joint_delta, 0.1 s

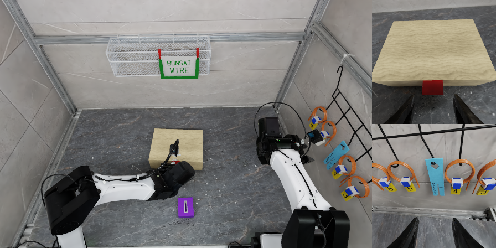R joints -3 75 60 -46 65 65, 270 -472 256, 15 -92 -37, -99 -12 -10, 51. L joints -59 106 62 -8 -41 -39, 318 -12 101, 80 -5 -60, -7 -100 -1, 55. Camera -129 -58 885, 65 0 -76, -1 -100 -1

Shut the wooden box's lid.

L454411542326471443501
